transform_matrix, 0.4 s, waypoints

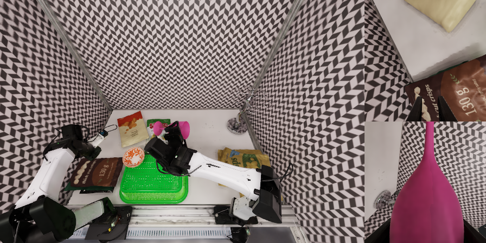R 303 -37 305, 95 -20 -23, 29 31 91, 79. L 277 420 162, 41 17 -89, -45 -82 -37, 20. Camera -45 -55 793, 64 1 -77, 0 -100 -1
right matrix: 0.106 0.287 0.952 0.303 0.930 0.310 -0.197 -0.037 -0.352 0.906 -0.233 0.305; gripper: 0.079
left matrix: 0.793 -0.448 0.413 0.277 -0.551 -0.816 0.174 0.420 0.259 -0.366 -0.894 0.162; gripper: 0.020

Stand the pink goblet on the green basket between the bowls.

right matrix: -0.134 0.264 0.955 0.259 0.616 0.777 -0.129 0.007 -0.776 0.571 -0.267 0.329; gripper: 0.074
left matrix: 0.794 -0.447 0.412 0.277 -0.550 -0.817 0.174 0.420 0.259 -0.365 -0.894 0.162; gripper: 0.021
